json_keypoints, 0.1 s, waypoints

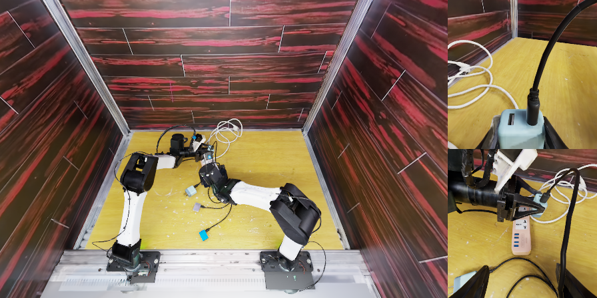R 349 4 149, 81 26 -53, 31 -95 2, 73. L 513 18 93, 29 -93 -21, -95 -31 3, 41. Camera -128 -64 891, 63 1 -78, 0 -100 -1
{"right": {"points": [251.6, -26.3, 212.0, 334.5, 48.5, 148.0, 363.4, -39.8, 149.7]}, "left": {"points": [478.2, 130.0, 118.1, 484.4, 8.9, 93.5, 542.3, 27.5, 91.9]}}

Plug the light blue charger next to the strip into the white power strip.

{"right": {"points": [250.1, -24.5, 227.0, 333.2, 52.5, 166.0, 362.5, -35.9, 165.4]}, "left": {"points": [485.7, 119.6, 147.1, 510.5, 8.6, 107.6, 529.5, 14.9, 107.1]}}
